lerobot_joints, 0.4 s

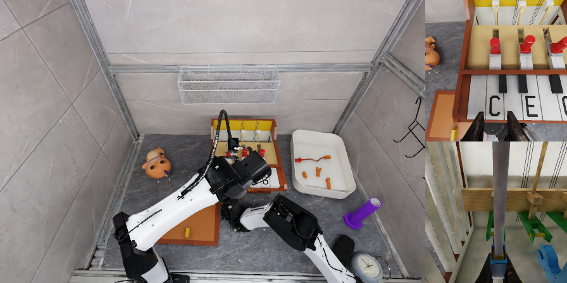R joints 56 140 77 58 54 4, 426 84 78, 100 3 -5, 3 -100 1, 11. L joints -55 92 103 -75 -37 -48, 283 78 308, 70 5 -72, 5 -100 -2, 27. Camera -102 92 877, 67 7 -73, 8 -100 -2
{"right_j1.pos": 56.3, "right_j2.pos": 140.4, "right_j3.pos": 76.7, "right_j4.pos": 57.9, "right_j5.pos": 54.1, "right_j6.pos": 4.1, "right_grip.pos": 12, "left_j1.pos": -54.7, "left_j2.pos": 91.6, "left_j3.pos": 103.2, "left_j4.pos": -75.1, "left_j5.pos": -36.9, "left_j6.pos": -47.9, "left_grip.pos": 29}

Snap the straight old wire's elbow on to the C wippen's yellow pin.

{"right_j1.pos": 55.0, "right_j2.pos": 141.1, "right_j3.pos": 78.6, "right_j4.pos": 57.7, "right_j5.pos": 52.9, "right_j6.pos": 3.3, "right_grip.pos": 0, "left_j1.pos": -54.7, "left_j2.pos": 91.6, "left_j3.pos": 103.2, "left_j4.pos": -75.1, "left_j5.pos": -36.9, "left_j6.pos": -47.9, "left_grip.pos": 29}
